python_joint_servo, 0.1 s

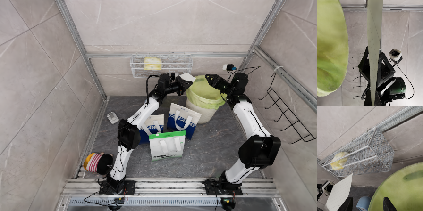R joints -3 97 92 -1 -35 33, 519 -238 403, 85 52 -8, 38 -71 -59, 39. L joints -32 128 128 2 38 -92, 480 -124 389, 33 -94 2, 1 2 100, 0. Camera -122 62 887, 65 1 -76, 0 -100 -1
right.servo_j([-0.051, 1.689, 1.614, -0.018, -0.606, 0.580])
right.gripper.move(0.039)
left.servo_j([-0.565, 2.240, 2.226, 0.037, 0.664, -1.603])
left.gripper.move(0.000)

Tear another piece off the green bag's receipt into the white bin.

right.servo_j([-0.080, 1.876, 1.842, -0.133, -0.948, 0.973])
right.gripper.move(0.042)
